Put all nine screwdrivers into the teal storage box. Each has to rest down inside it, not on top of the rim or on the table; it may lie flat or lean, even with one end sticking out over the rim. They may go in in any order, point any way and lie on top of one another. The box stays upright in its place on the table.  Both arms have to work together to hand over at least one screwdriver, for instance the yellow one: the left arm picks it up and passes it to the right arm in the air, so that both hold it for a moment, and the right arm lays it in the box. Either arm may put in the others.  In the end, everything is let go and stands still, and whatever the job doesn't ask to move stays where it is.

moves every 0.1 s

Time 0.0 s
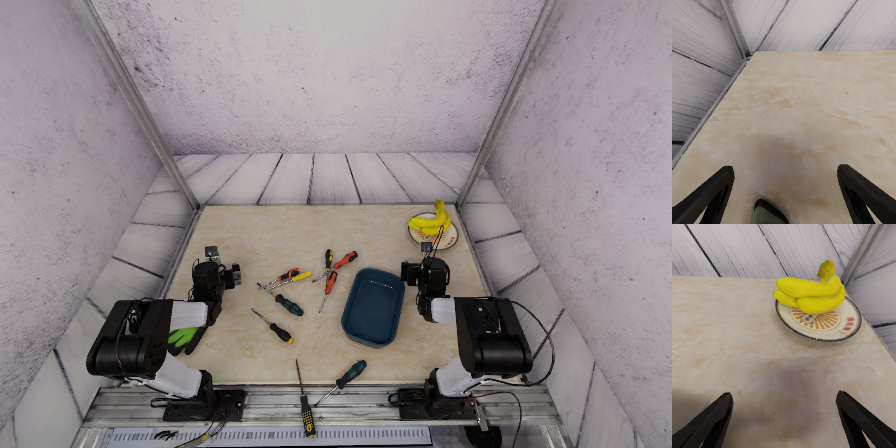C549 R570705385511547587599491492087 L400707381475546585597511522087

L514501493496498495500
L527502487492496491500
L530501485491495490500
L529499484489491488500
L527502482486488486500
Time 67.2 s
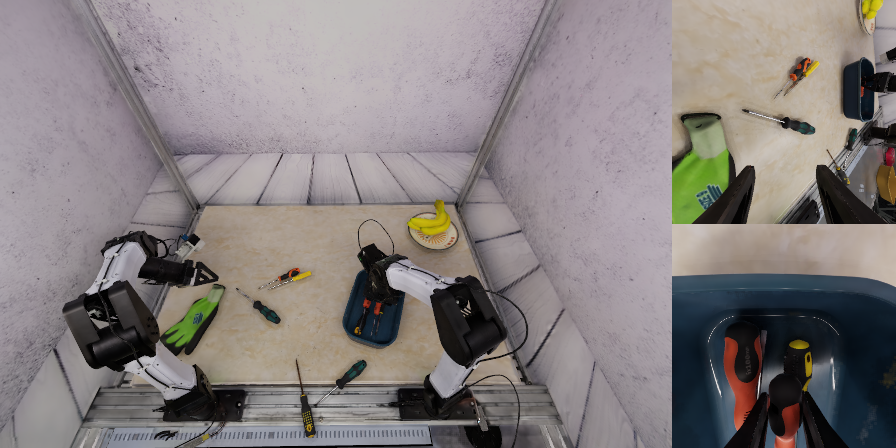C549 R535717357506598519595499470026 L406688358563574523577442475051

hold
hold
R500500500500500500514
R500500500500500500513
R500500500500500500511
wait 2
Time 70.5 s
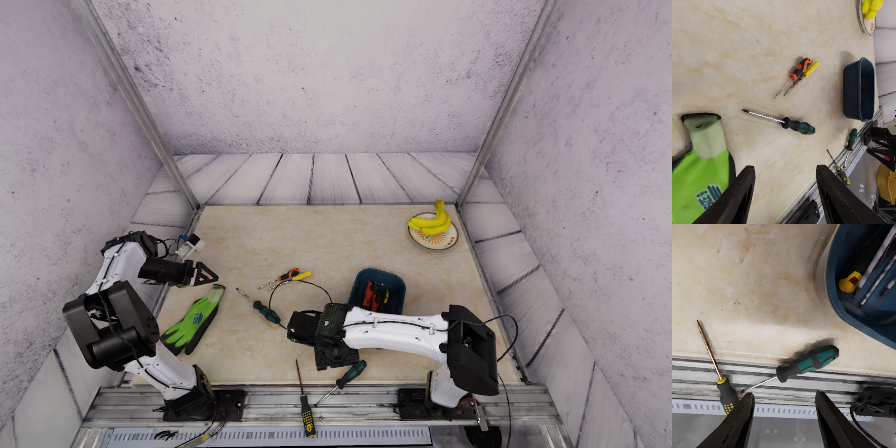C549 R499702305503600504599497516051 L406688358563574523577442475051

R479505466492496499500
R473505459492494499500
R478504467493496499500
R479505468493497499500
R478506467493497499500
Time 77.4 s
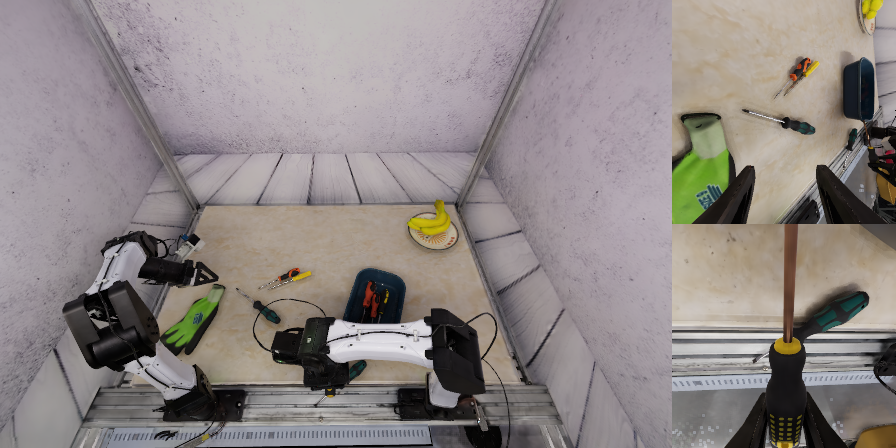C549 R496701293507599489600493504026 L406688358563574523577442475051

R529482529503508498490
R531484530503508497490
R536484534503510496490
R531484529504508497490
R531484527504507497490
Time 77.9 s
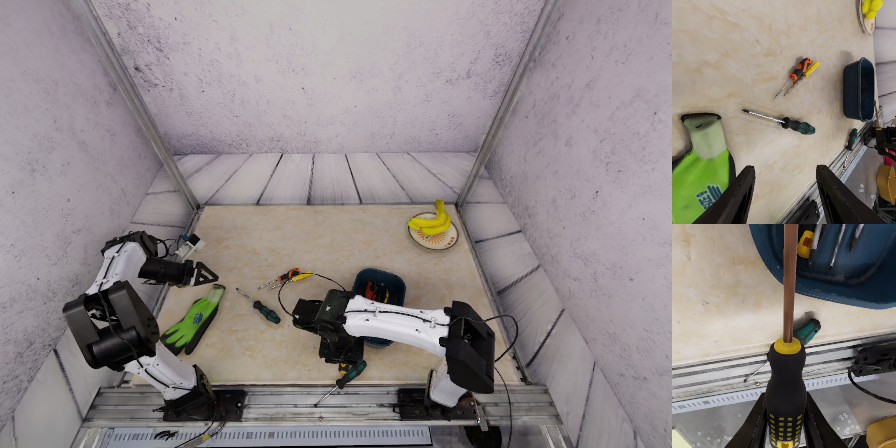C549 R505698304509599489599490489026 L406688358563574523577442475051

R533484529504508496490
R537484533503510495490
R532485528503507496490
R531484526504506496490
R531482528504506497490
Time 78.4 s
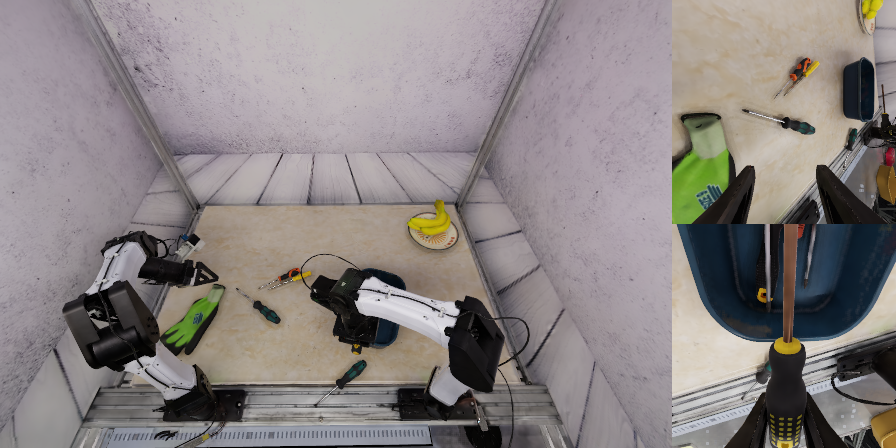C549 R515696315512599488596486475026 L406688358563574523577442475051

R535480533504508497490
R529481529505506498490
R527489527505505498490
R527497527505505497490
R531504532505507497490
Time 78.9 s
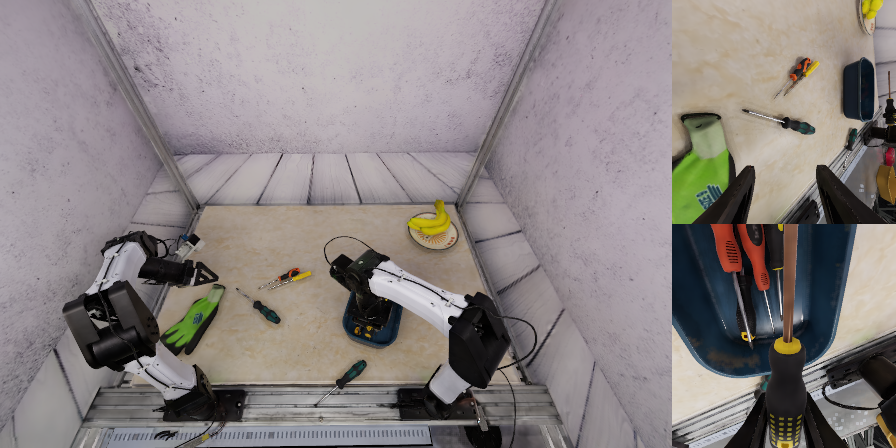C549 R524695326513599489591484462026 L406688358563574523577442475051

R525504526505505497490
R516517516504502497490
R509529510503500497490
R507537508502500497490
R505530510503500498490
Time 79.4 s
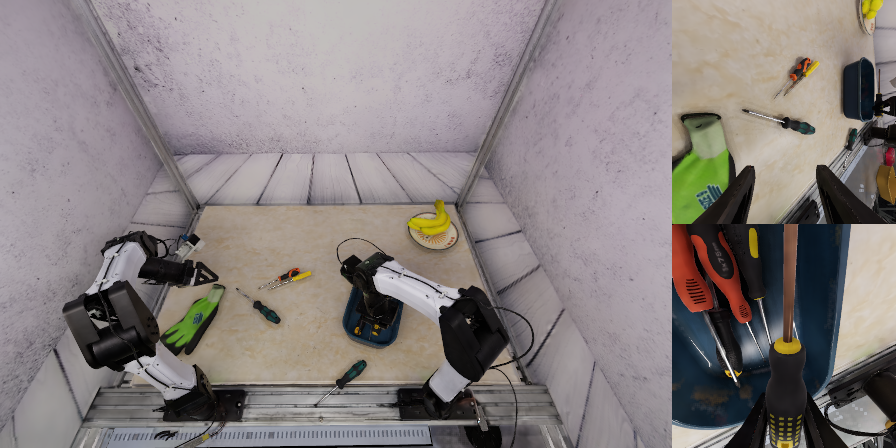C549 R530706329516598487588480457026 L406688358563574523577442475051

R502524512505500500490
R501519512506500501490
R501518509505500500490
R502517508504500500490
R502513508504500499490
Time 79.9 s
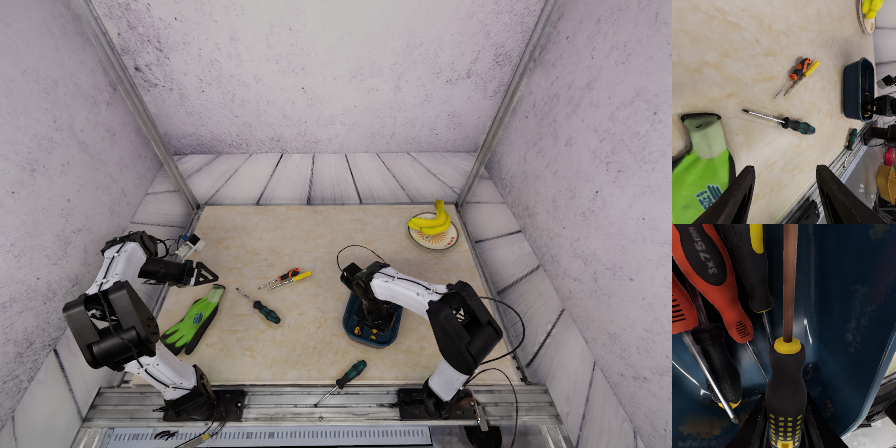C549 R530715330515598488588482457026 L406688358563574523577442475051

R502510507504500499490
R502508507504500499490
R503507505503500499490
R503507505503500499490
R503506505503500498490
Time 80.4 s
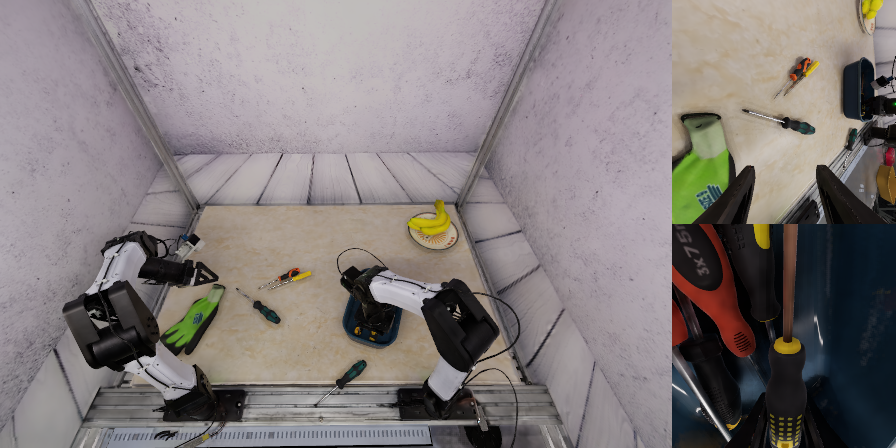C549 R529719330514598490588483457026 L406688358563574523577442475051

R503504505
R504501505
R504499504
R505498503
R505498503
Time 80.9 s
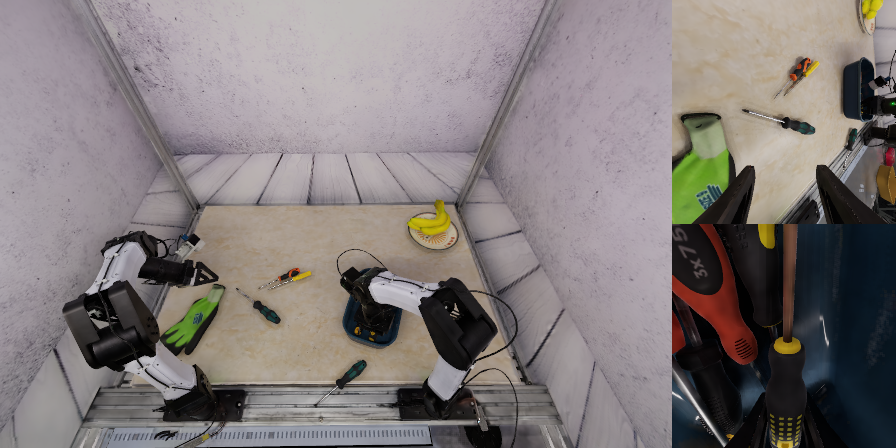C549 R529720330514599490588483456026 L406688358563574523577442475051

R505497503
R504497503
R503497502
R502498501
R501498501
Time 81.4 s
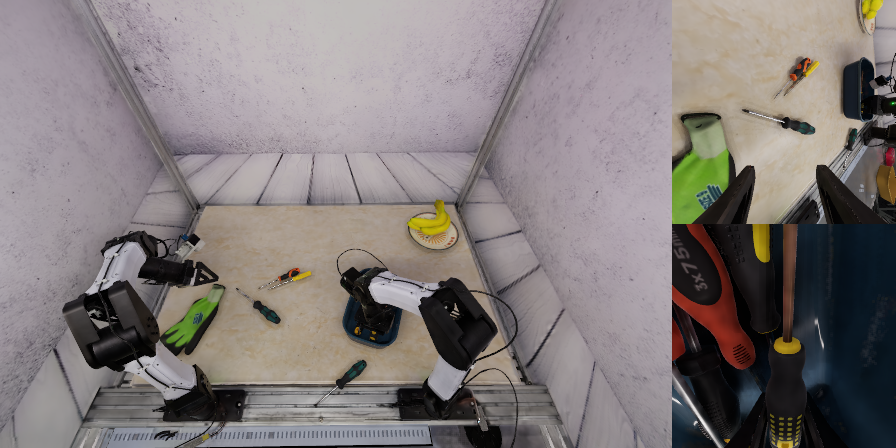C549 R530720331516598492588482456026 L406688358563574523577442475051

R501498500
R500498500
R500498499
R500498499
R500498500
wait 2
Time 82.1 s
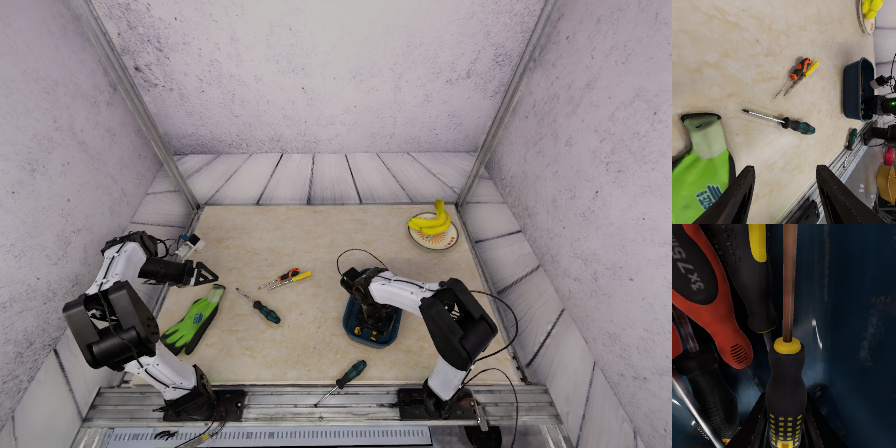C549 R530720331516598492588482456026 L406688358563574523577442475051

hold
hold
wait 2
R499500500500500501514
R499500500500500501514
R499500500500500501513
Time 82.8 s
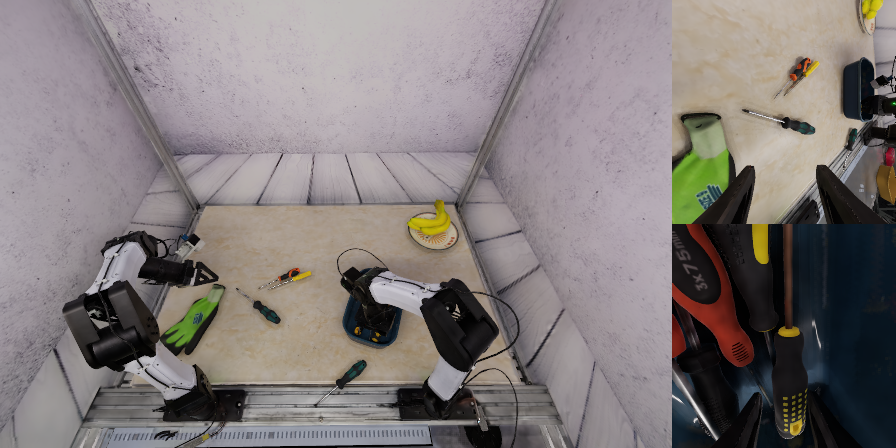C549 R530719331516598492588482456038 L406688358563574523577442475051

hold
hold
hold
R499482500
R499463500
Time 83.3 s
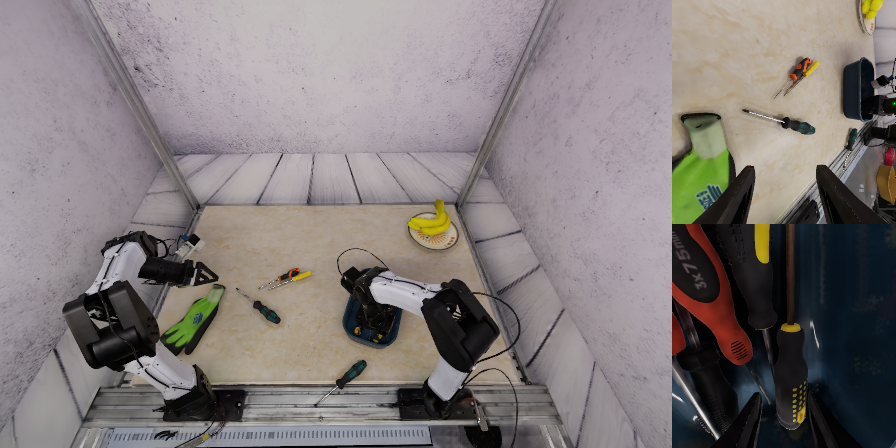C549 R530718331516598492588482456038 L406688358563574523577442475051

R498446500499496501500
R499439498498493501500
R502454491495485500500
R504469486492479499500
R503482483491474499500
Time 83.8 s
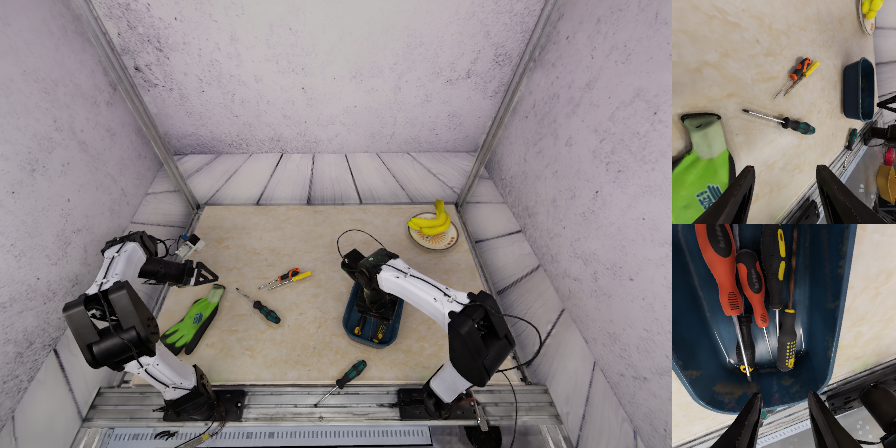C549 R529699332513599495593486467038 L406688358563574523577442475051

R499485485492471501500
R493486486494469503500
R490486487495469504500
R489490487496469504500
R489494487496469505500
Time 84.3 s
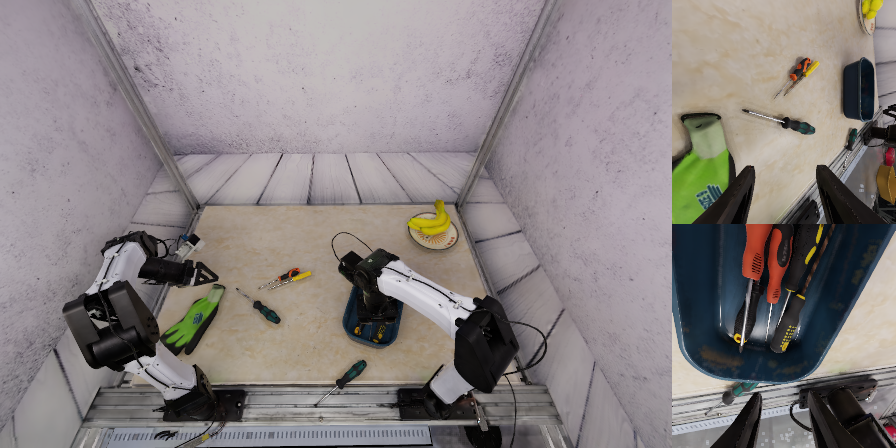C549 R528695328514599494599486501038 L406688358563574523577442475051

R489497486496469505500
R489500486496469504500
R490504485496469504506
R490507485495469503506
R490508487496469504505
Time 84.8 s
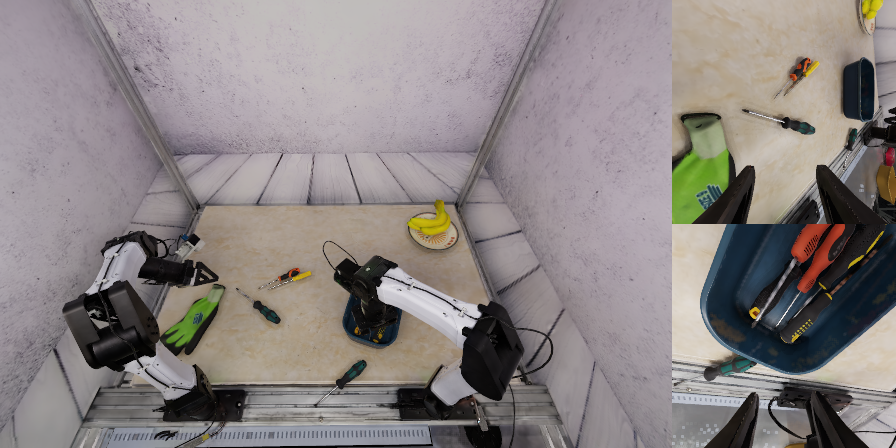C549 R525695324512599495593491537044 L406688358563574523577442475051

R488508489497469505500
R488509489497469505500
R487508490497469505500
R487509490497469505500
R487509490497469505500
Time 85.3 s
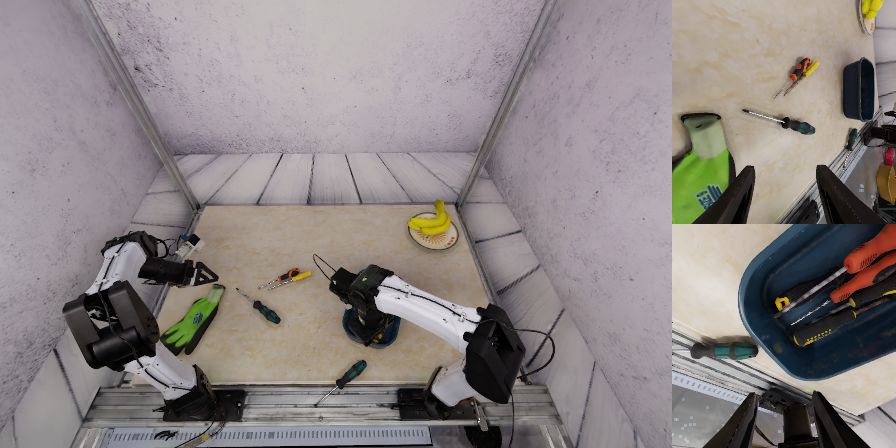C549 R523697320511599496574495567045 L406688358563574523577442475051

R488510489497469505505
R487509490498469506505
R487509490498469506505
R487509490498468506500
R486509489498468505500
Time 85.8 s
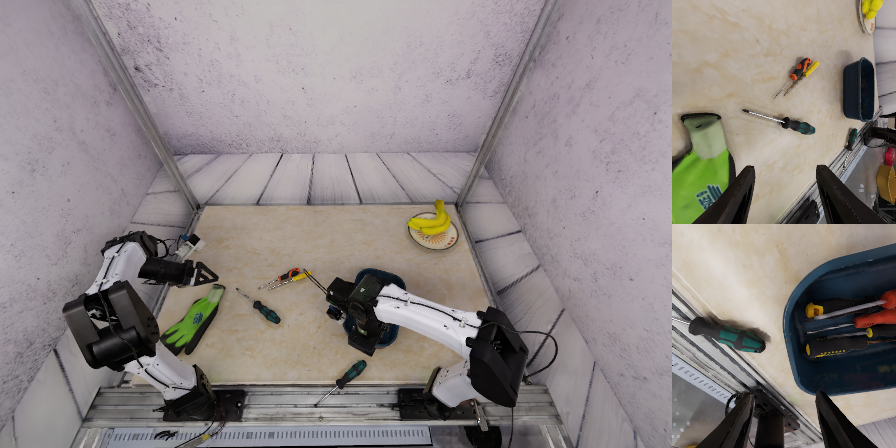C549 R520700317509600497545498589052 L406688358563574523577442475051

R487510489497468505500
R486510489498469505500
R487510489498469505500
R486509488498469505500
R486509488498469505500
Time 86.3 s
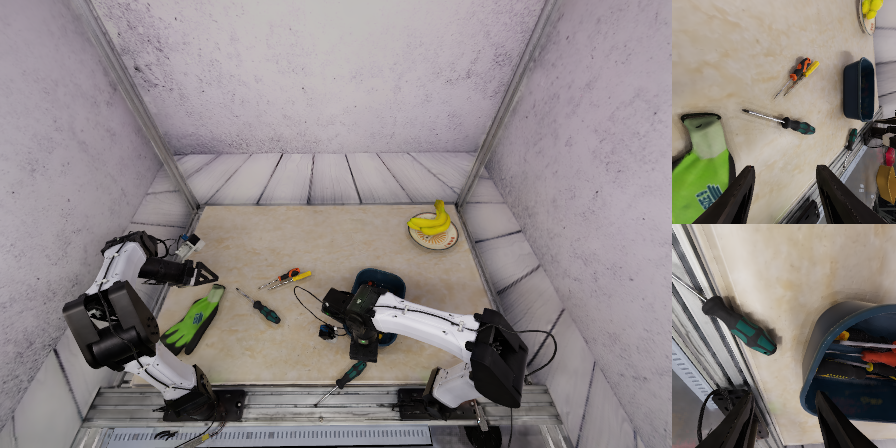C549 R517703314508600499511500599052 L406688358563574523577442475051

R486510487498469505500
R487511486498468505500
R486511486498468505500
R485510486498469505500
R485510486498470505500
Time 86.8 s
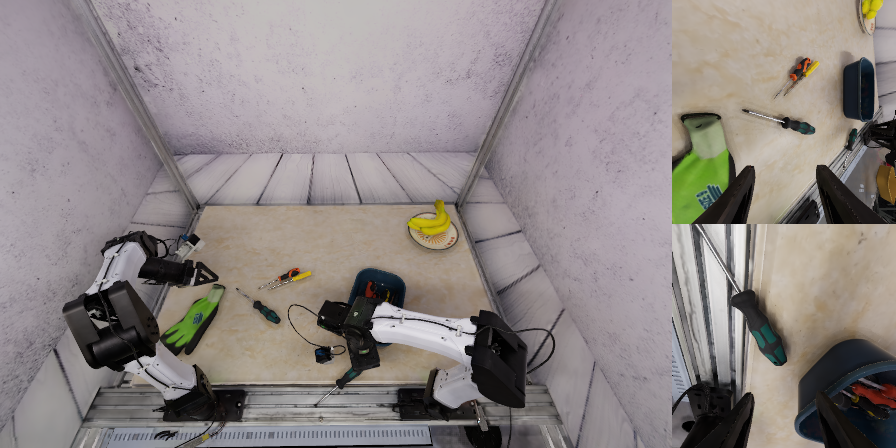C549 R514706310505600501474501597052 L406688358563574523577442475051

R486510486498473504500
R488509488497477504500
R489508489497480503500
R490509489497483503500
R490510488498483503500
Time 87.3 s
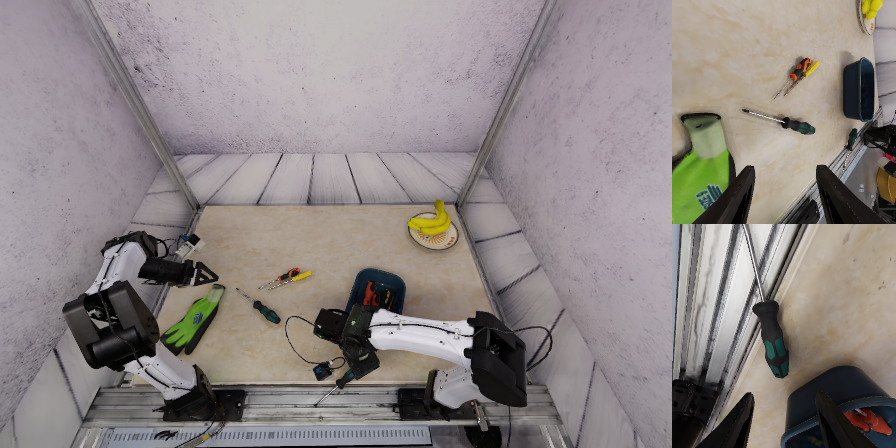C549 R511707307503600502452500587052 L406688358563574523577442475051

R491510487497484502500
R491509489497487502500
R492507491497491502500
R494507493497494501500
R496507493497496501500
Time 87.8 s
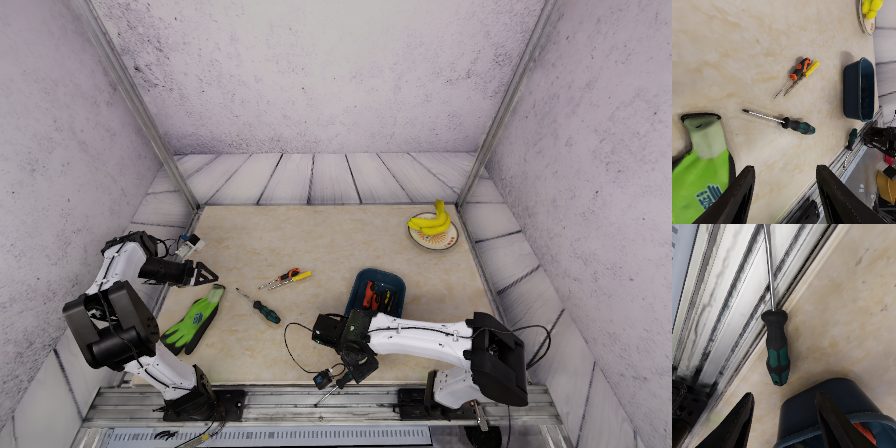C549 R510708306501600502442499582052 L406688358563574523577442475051

R497507493497497500500
R497506493497497500500
R497506493497497500500
R498506494497498500500
R499505496
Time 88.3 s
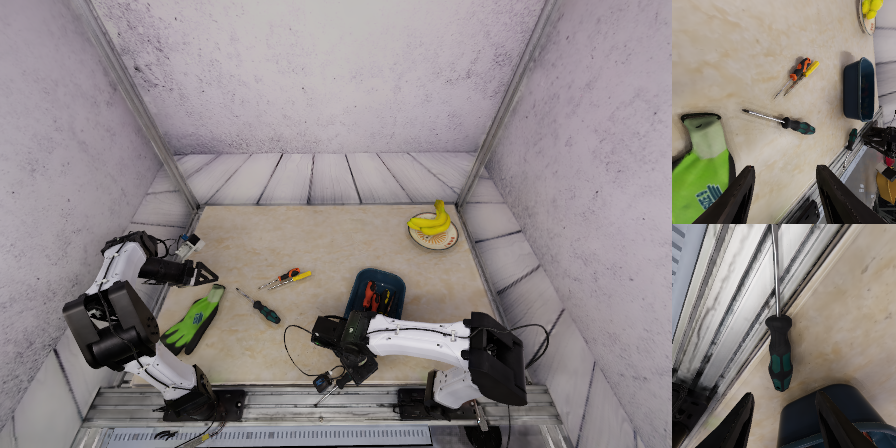C549 R509710304501600501441500580052 L406688358563574523577442475051

R499502498
hold
hold
hold
hold
R500511498
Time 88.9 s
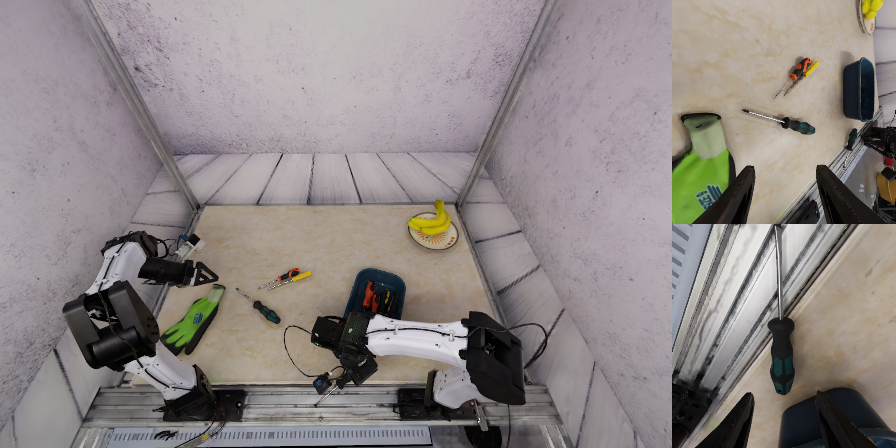C549 R509710304501600500440501580052 L406688358563574523577442475051

R501519497500499500500
R502525496
R500522498501499500500
R496515500
R495512501
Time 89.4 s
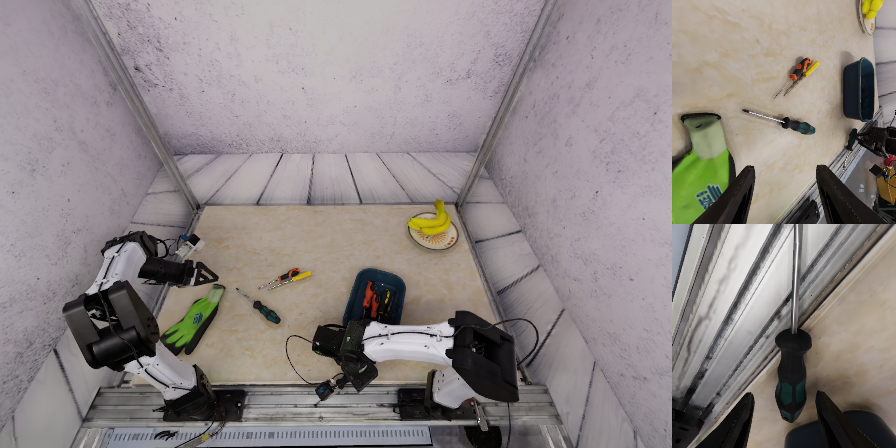C549 R510718302502600499438502579052 L406688358563574523577442475051

R496510503
R497510503
R497510503
R498510503
R499510502
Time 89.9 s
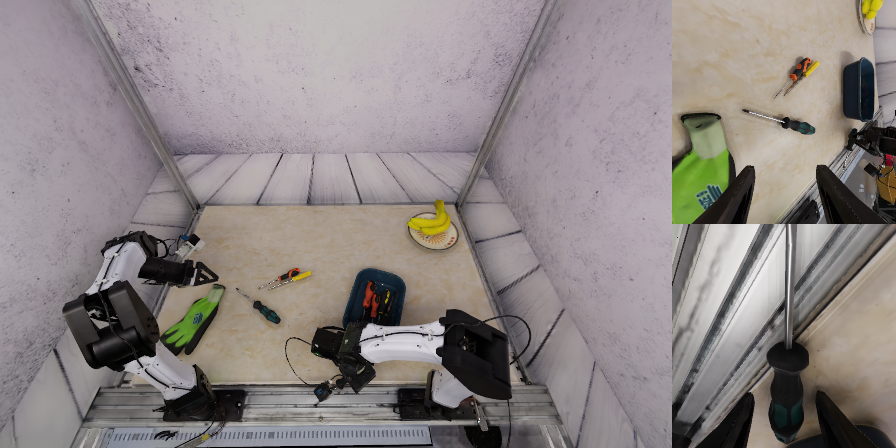C549 R509722302501600499438501579052 L406688358563574523577442475051

R499508502
R499505502
R500502502
R501501502
R502501501
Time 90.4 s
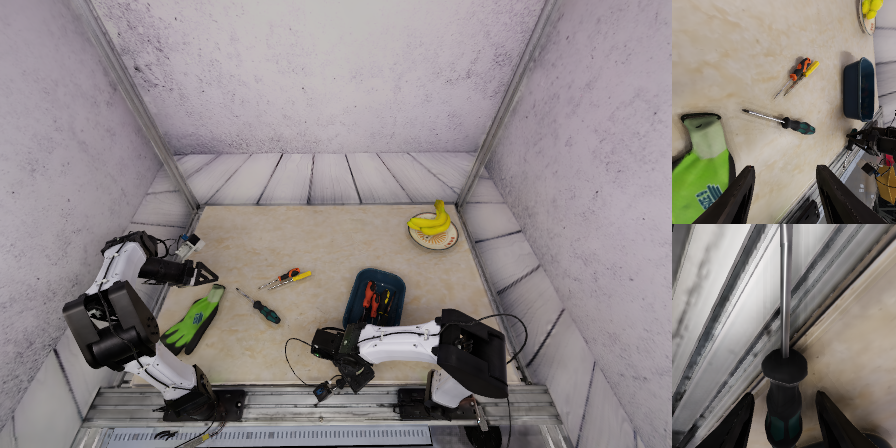C549 R508723302501600500438501579052 L406688358563574523577442475051

R502501501
hold
hold
hold
hold
R500500501500501500460
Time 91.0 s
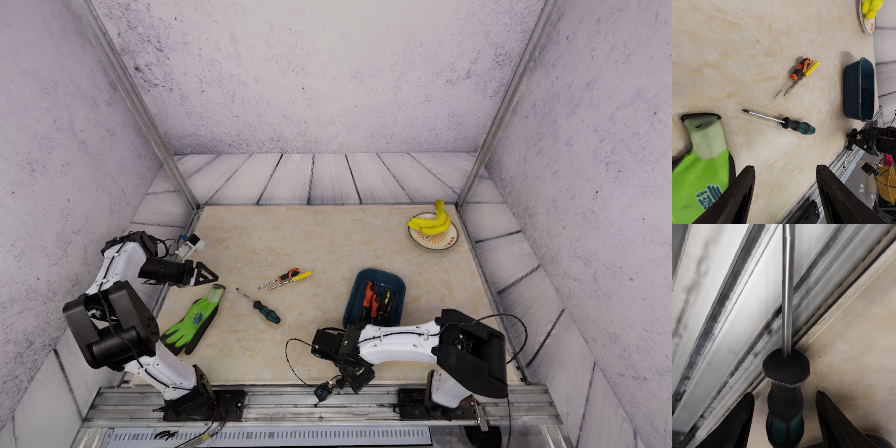C549 R509724302501600500438501579052 L406688358563574523577442475051

R500500501500500500460
R500500501500500500467
R500500501500500500472
R500500501500500500472
R500500501500500500472
R500481501
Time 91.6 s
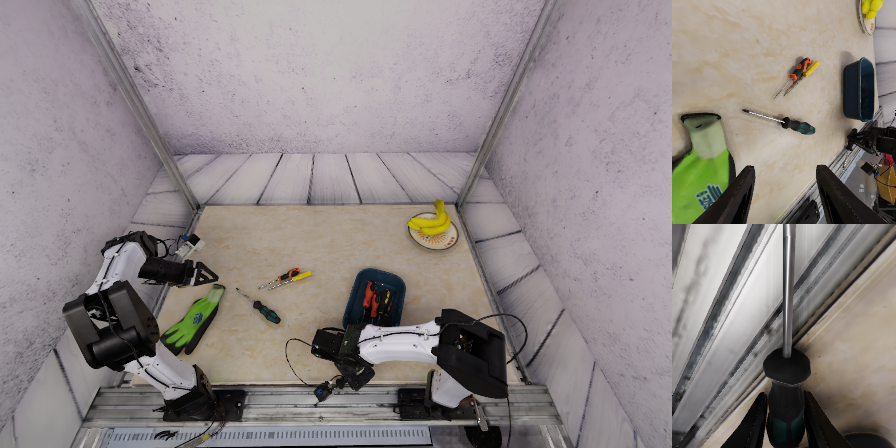C549 R509724302501600500438501579029 L406688358563574523577442475051

R500462500
R500449503500505501490
R500444506501511502490
R506456507500518501490
R512468507499524499490
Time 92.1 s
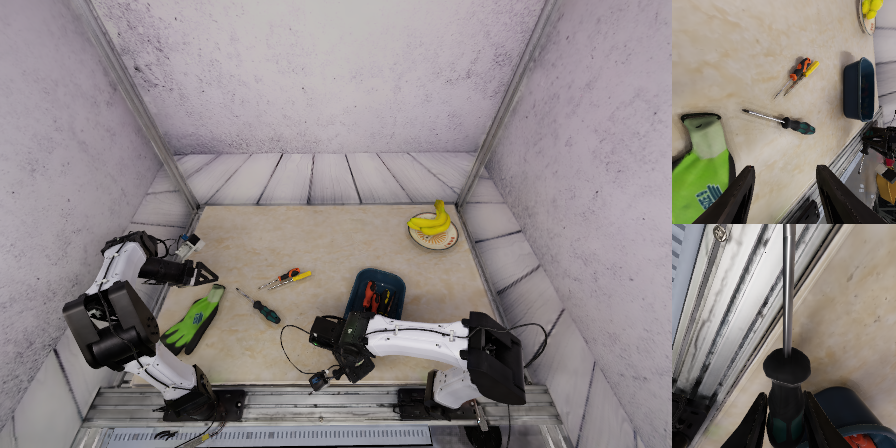C549 R507709305498600501447498585029 L406688358563574523577442475051

R513476507499527499490
R509478509499529500490
R506478511500529502490
R504479513501530503490
R504480513501530504490
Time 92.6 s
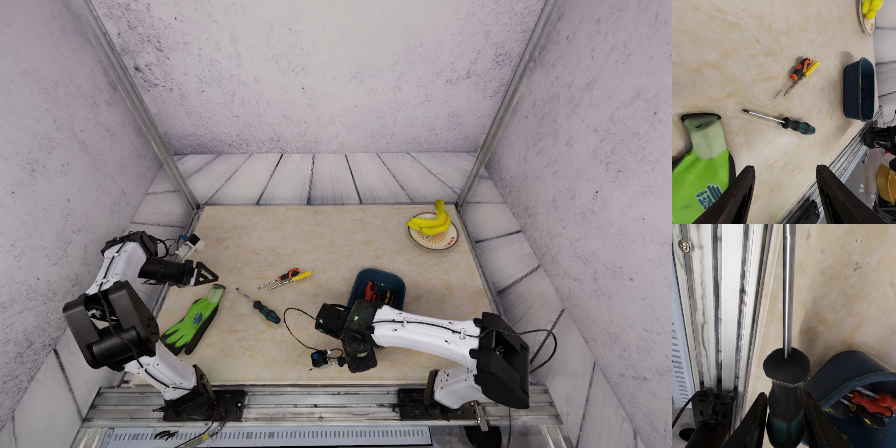C549 R512704308500600500478500598029 L406688358563574523577442475051

R504481514501530504490
R504483515501530504490
R503484515501530505490
R502485515501529505490
R502486515501529505490
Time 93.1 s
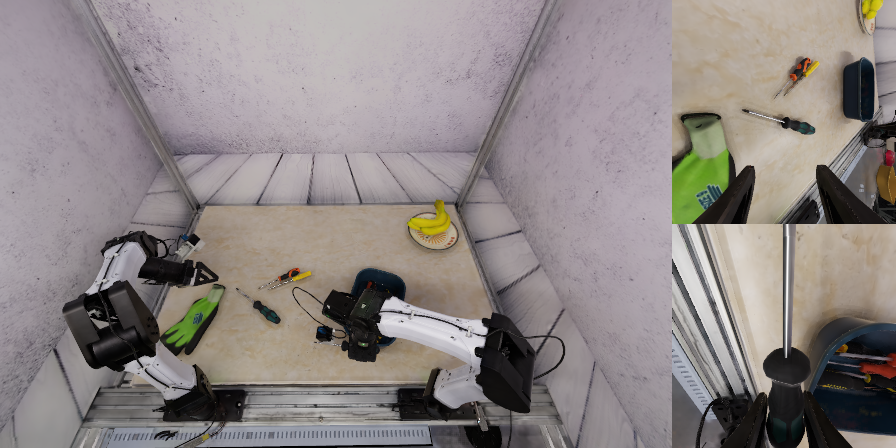C549 R515702314499600501514499599029 L406688358563574523577442475051

R501486515501529506490
R501487515501530506490
R500487515501530506490
R499488515501530507490
R499488516501529507490
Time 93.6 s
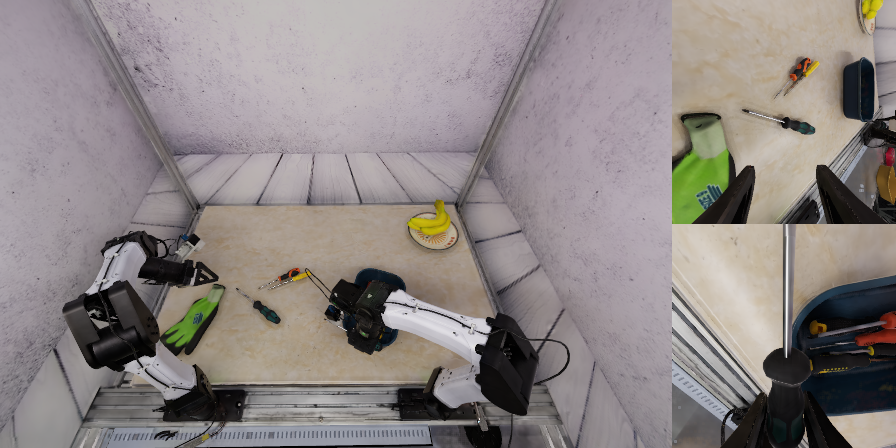C549 R518701319498600501548500587029 L406688358563574523577442475051

R498488516501529507490
R497488517501529508490
R496488517502529508490
R496489518502530509490
R495489518502529508490
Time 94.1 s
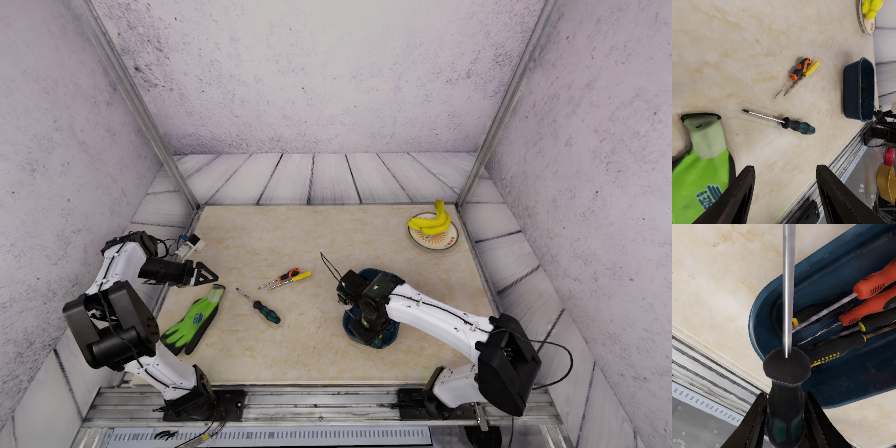C549 R521701323497600502576501565029 L406688358563574523577442475051

R496489519501530508490
R496489519501529508490
R496490520501530508490
R496491520501529508490
R496492521501529508490
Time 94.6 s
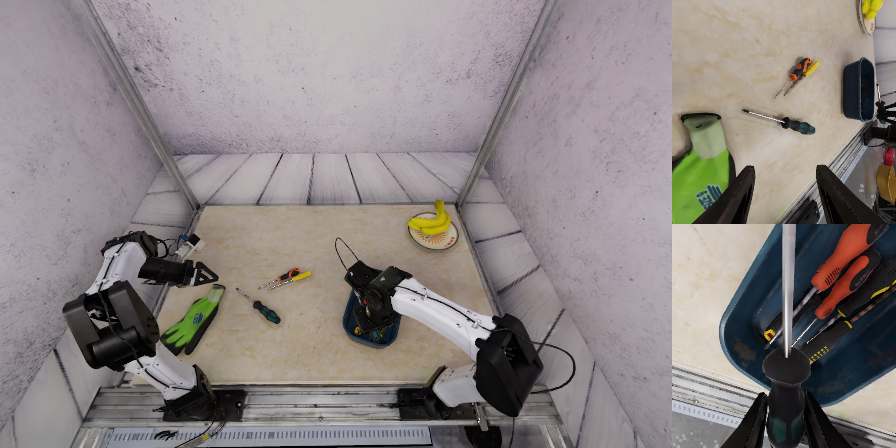C549 R523701328493600503594505534029 L406688358563574523577442475051

R496493521500529507490
R497494522500529507490
R497495522500529507490
R497497522501529507490
R497498523501529507490
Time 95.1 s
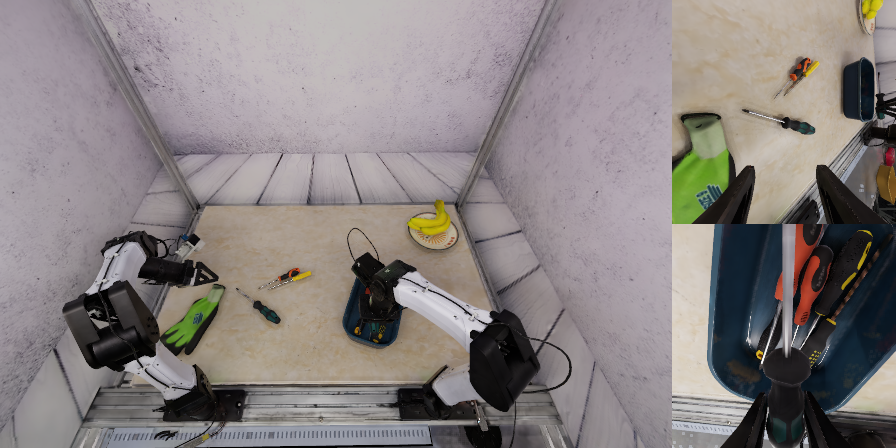C549 R525702333491600504600509499029 L406688358563574523577442475051

R497501523501529507490
R498504522500530507490
R498510520500530507490
R499515518499530507490
R499521513499521505490
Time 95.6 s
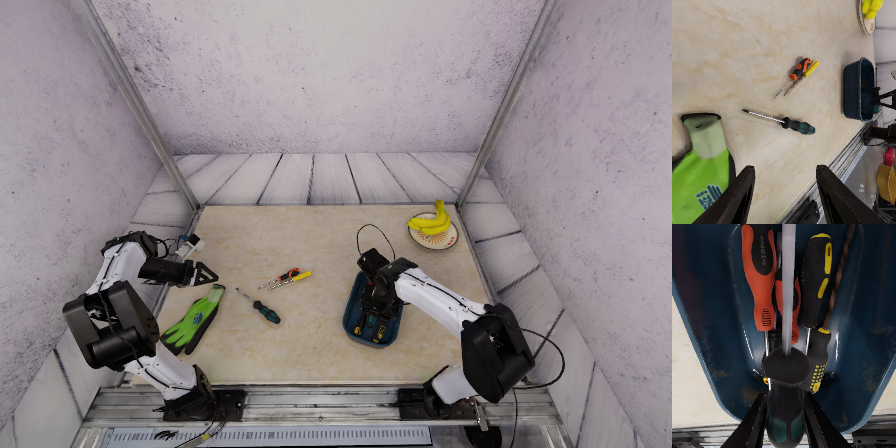C549 R526706339487599505592514464029 L406688358563574523577442475051

R497522510500513504490
R495520508502507504490
R495516508503504504490
R495512509503503503490
R495510509503502503490
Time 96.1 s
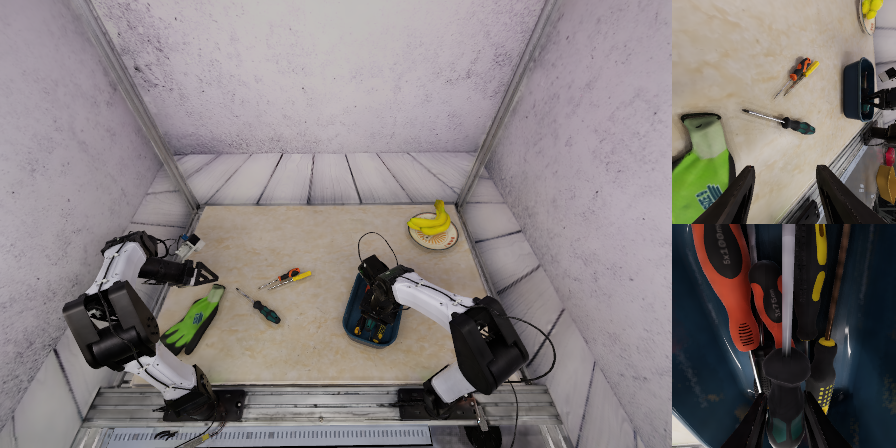C549 R526714339487599505589514457029 L406688358563574523577442475051

R496509508502501502490
R497508507502501502490
R497508506502501502490
R498508505
R498506505
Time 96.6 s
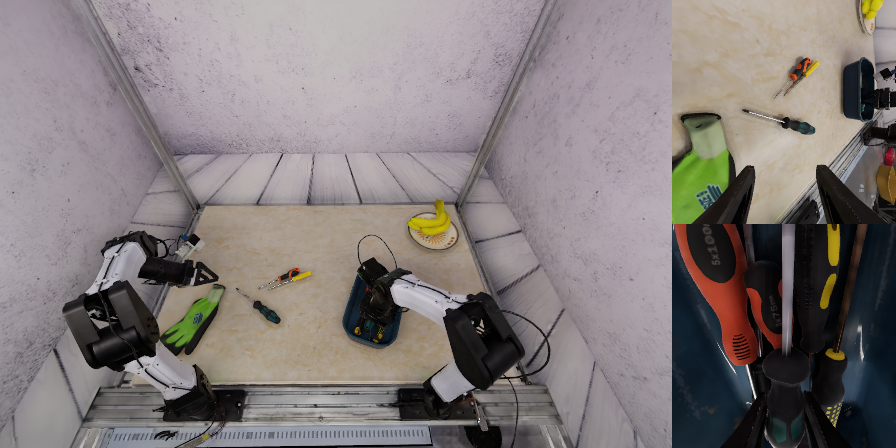C549 R526718339486599506589515457029 L406688358563574523577442475051

R498503506
R498500505
R498499505
R499499504
R499499504
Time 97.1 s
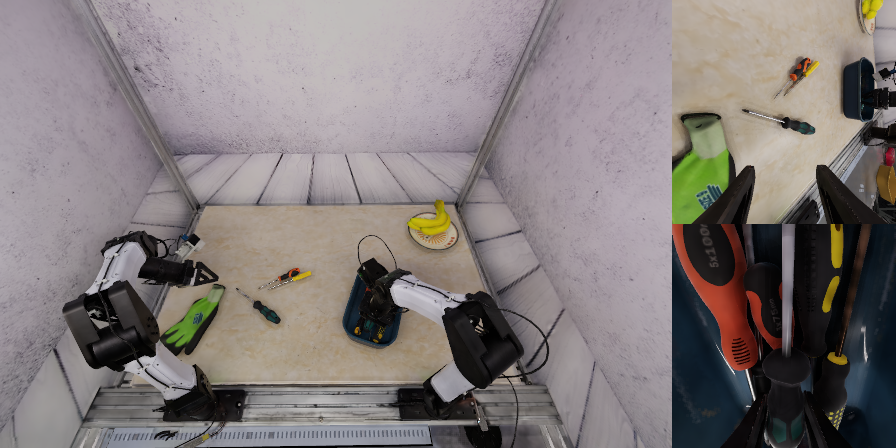C549 R526718340486599506589516457029 L406688358563574523577442475051

R499499503
R499500502
hold
hold
hold
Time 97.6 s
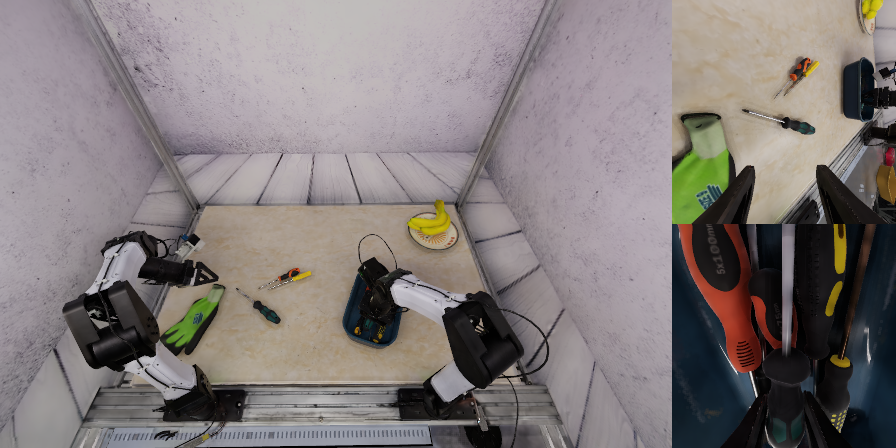C549 R525718341485599507589517457029 L406688358563574523577442475051

hold
R500500500500500500514
R500500500500500500512
R500500500500500500511
hold
hold
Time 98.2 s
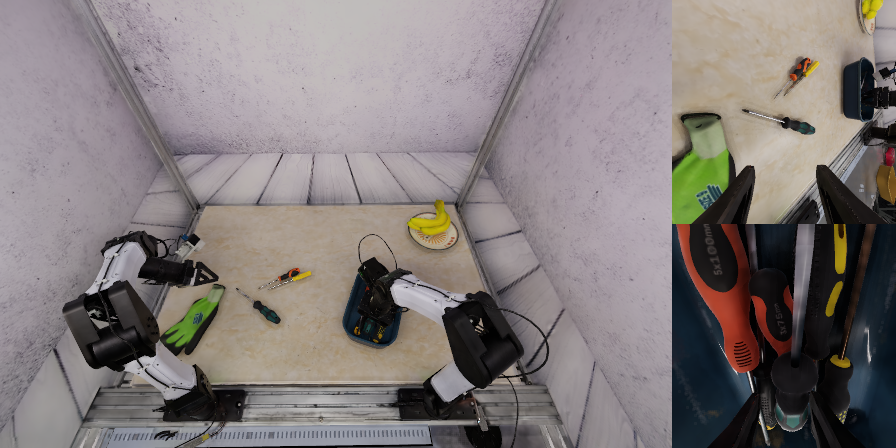C549 R525718341485599507588517457041 L406688358563574523577442475051

hold
R500482500
R500465500
R492445501501496500500
R485431502504492501500
R475443498504486501500
